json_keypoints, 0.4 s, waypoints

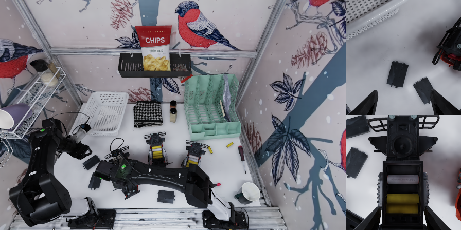R 163 167 127, 40 23 -89, 48 -88 -1, 58. L 272 379 159, 33 -21 -92, -49 -87 2, 70. Camera -117 -41 903, 64 -2 -77, 1 -100 3
{"right": {"points": [115.2, 139.7, 233.5, 144.4, 201.6, 127.6, 181.7, 133.4, 126.5]}, "left": {"points": [232.8, 403.9, 269.6, 250.0, 340.2, 159.7, 294.3, 418.2, 158.1]}}

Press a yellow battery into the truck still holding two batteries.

{"right": {"points": [116.9, 140.3, 241.2, 154.8, 186.1, 135.0, 174.8, 149.6, 134.5]}, "left": {"points": [232.8, 403.8, 269.6, 250.0, 340.0, 159.8, 294.5, 418.2, 158.1]}}
